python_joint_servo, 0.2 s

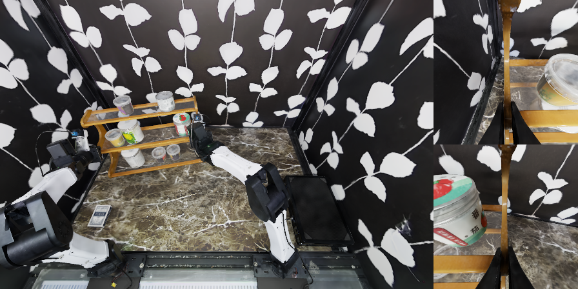R joints 41 121 99 -8 25 11, 511 17 196, 88 15 -46, 19 -98 5, 11. L joints 29 90 57 1 17 8, 423 485 181, 85 14 -51, 19 -98 4, 11. Camera -54 -59 797, 64 -1 -77, 0 -100 1
right.servo_j([0.720, 2.116, 1.725, -0.146, 0.441, 0.197])
right.gripper.move(0.011)
left.servo_j([0.504, 1.567, 1.003, 0.013, 0.294, 0.143])
left.gripper.move(0.011)

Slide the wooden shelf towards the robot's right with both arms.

right.servo_j([0.722, 2.105, 1.729, -0.067, 0.461, 0.196])
right.gripper.move(0.000)
left.servo_j([0.504, 1.552, 1.014, 0.101, 0.316, 0.131])
left.gripper.move(0.000)
